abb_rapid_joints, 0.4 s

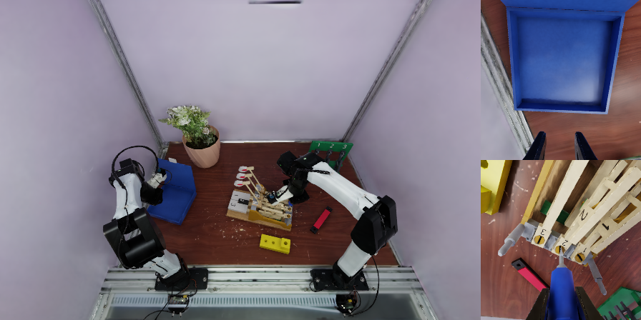R joints 33 99 90 -81 2 -75, 267 -141 155, 2 -3 -100, 96 29 1, 23. L joints 30 90 76 -68 8 46, 276 437 142, 19 -6 -98, -30 -96 0, 24. Camera -123 67 884, 64 1 -77, 0 -100 -1
T_ROB_R: MoveAbsJ [33.4,98.8,90.0,-80.7,2.0,-74.6], vmax, fine, tool0;
T_ROB_R: g_MoveTo 22.8;
T_ROB_L: MoveAbsJ [29.6,89.8,75.6,-67.6,8.2,46.5], vmax, fine, tool0;
T_ROB_L: g_MoveTo 24.1;

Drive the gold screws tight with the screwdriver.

T_ROB_R: MoveAbsJ [32.9,99.7,89.6,-80.5,2.1,-75.0], vmax, fine, tool0;
T_ROB_R: g_MoveTo 11.7;
T_ROB_L: g_MoveTo 24.3;
